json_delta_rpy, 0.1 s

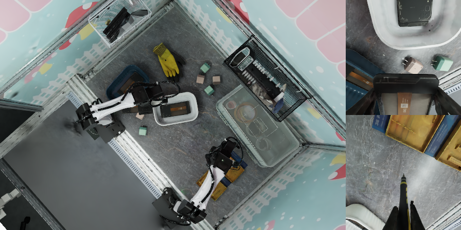R 323 -196 154, -1 0 -100, -84 -54 1, 15. L 217 229 151, -6 -8 -100, -54 -84 10, 73. Camera 247 42 1517, 3 4 -100, 78 -62 0

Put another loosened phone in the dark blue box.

{"right": {"grip": 0.00}, "left": {"position": {"x": 2.3, "y": 10.9, "z": -0.7}, "rotation": {"roll": 0.0, "pitch": 0.0, "yaw": 2.7}, "grip": 0.33}}
